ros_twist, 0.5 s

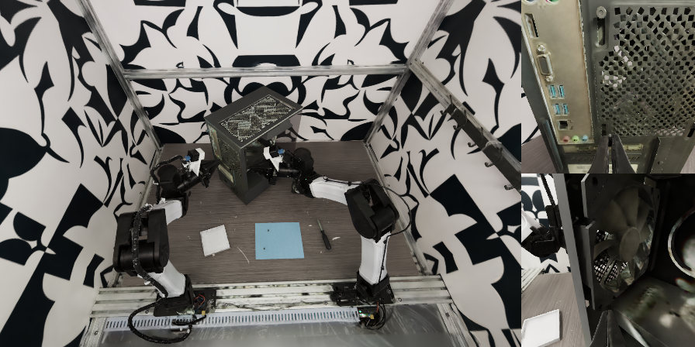R 400 64 241, 13 99 -1, 99 -13 0, 0. L 430 203 242, 64 -77 0, -77 -64 0, 5. Camera -105 68 887, 60 -4 -80, -5 -100 1

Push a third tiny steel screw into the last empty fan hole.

right_twist: {linear: {x: 0.000, y: 0.000, z: 0.000}, angular: {x: 0.00, y: 0.00, z: 0.00}}
right_gripper: {position: 0.000}
left_twist: {linear: {x: 0.006, y: -0.005, z: 0.000}, angular: {x: 0.00, y: 0.00, z: 0.00}}
left_gripper: {position: 0.000}
